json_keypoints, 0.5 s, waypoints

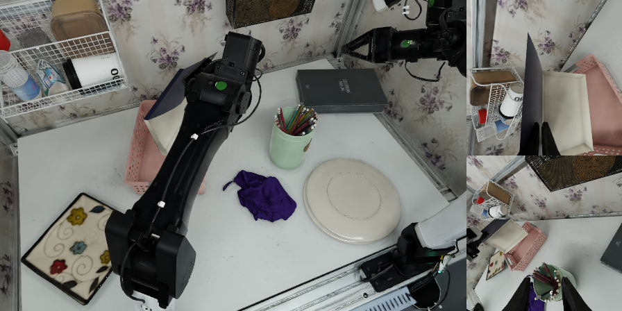R 405 -294 338, 69 59 -43, 33 -78 -53, 33. L 459 54 310, 85 16 -49, -39 -43 -81, 2. Camera -50 161 779, 53 -20 -83, -36 -93 0
{"right": {"points": [322.9, -364.5, 389.9, 396.7, -273.6, 352.4, 414.1, -314.9, 324.1]}, "left": {"points": [356.6, 34.3, 369.1, 454.9, 49.3, 301.2, 463.3, 58.7, 318.9]}}

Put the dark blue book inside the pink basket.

{"right": {"points": [322.9, -364.4, 390.0, 396.5, -273.2, 352.8, 414.3, -315.3, 323.9]}, "left": {"points": [395.7, 21.2, 248.4, 485.4, 56.8, 176.4, 491.3, 68.0, 191.9]}}
